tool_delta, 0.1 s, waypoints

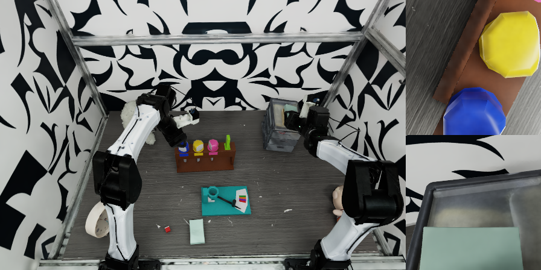R 368 688 661, -7 39 92, 96 29 -5, 50. L -89 703 546, 31 94 16, 48 0 -88, 59. Camera 889, 0 78 63, 100 0 0

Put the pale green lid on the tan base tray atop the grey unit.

R502498506500500499498 L500500499500499500501
